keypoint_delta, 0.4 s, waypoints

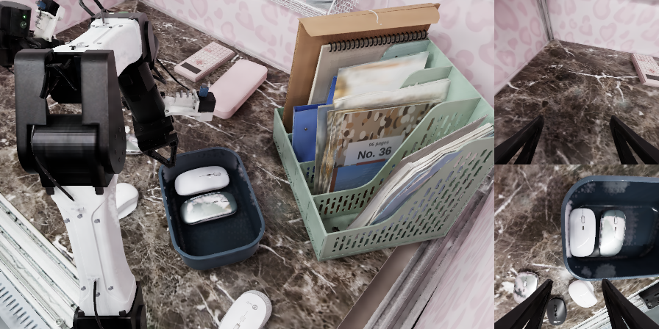R -147 584 548, 19 98 -4, 27 -9 -96, 67. L -433 616 919, 42 48 77, 89 -7 -44, 89. Camera 691, 1 75 66, 100 -1 0

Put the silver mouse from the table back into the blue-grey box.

R369516600516490516477510518 L500500500500500500500500500
